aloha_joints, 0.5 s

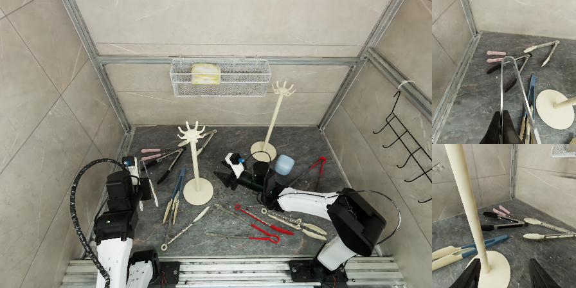R joints 43 95 46 39 -15 -2, 328 51 198, 54 83 -16, 84 -54 0, 55. L joints 8 39 47 -43 0 0, 249 341 245, 82 11 -56, 14 -99 0, 3. Camera -115 85 886, 64 -2 -77, -1 -100 1
[0.143, 0.685, 0.826, -0.747, -0.003, 0.000, 0.04, 0.744, 1.659, 0.809, 0.682, -0.260, -0.035, 0.58]

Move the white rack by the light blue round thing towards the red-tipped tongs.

[0.144, 0.685, 0.826, -0.747, -0.003, 0.000, 0.00, 0.424, 1.614, 0.770, 0.676, -0.177, -0.024, 0.60]
